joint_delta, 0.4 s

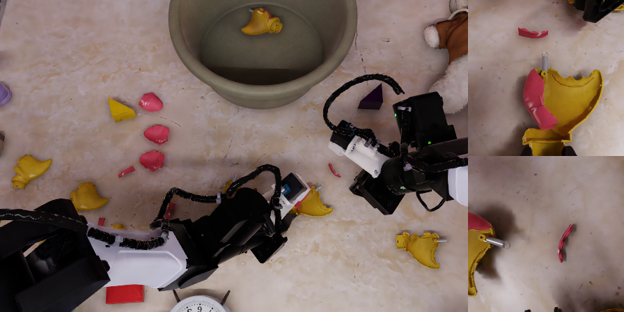R joints 14 90 45 -29 -20 -36, 280 -176 43, 16 40 -90, 80 -59 -11, 16. L joints -58 104 38 28 -5 -3, 234 -50 29, 46 -62 -64, -80 -60 1, 22. Camera -7 -1 850, 39 4 -92, 2 -100 -4

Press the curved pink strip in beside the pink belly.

R506503508557500460499 L499504499507504502494
